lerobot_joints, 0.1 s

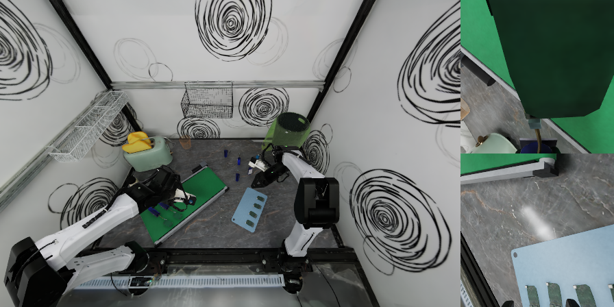R joints 0 104 80 -77 -40 -41, 295 -194 144, -15 64 -75, 56 -58 -60, 36. L joints -32 69 48 -39 -11 83, 272 174 140, 53 -9 -85, -78 35 -52, 19. Camera -55 -71 801, 64 0 -77, 0 -100 0
{"right_j1.pos": -0.2, "right_j2.pos": 104.1, "right_j3.pos": 80.5, "right_j4.pos": -77.2, "right_j5.pos": -39.5, "right_j6.pos": -41.4, "right_grip.pos": 39, "left_j1.pos": -31.8, "left_j2.pos": 69.0, "left_j3.pos": 48.1, "left_j4.pos": -38.8, "left_j5.pos": -11.4, "left_j6.pos": 82.8, "left_grip.pos": 20}

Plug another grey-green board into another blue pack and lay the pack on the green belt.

{"right_j1.pos": -5.4, "right_j2.pos": 98.2, "right_j3.pos": 70.8, "right_j4.pos": -69.5, "right_j5.pos": -34.6, "right_j6.pos": -56.5, "right_grip.pos": 40, "left_j1.pos": -31.3, "left_j2.pos": 77.1, "left_j3.pos": 52.6, "left_j4.pos": -51.2, "left_j5.pos": -15.4, "left_j6.pos": 86.1, "left_grip.pos": 0}
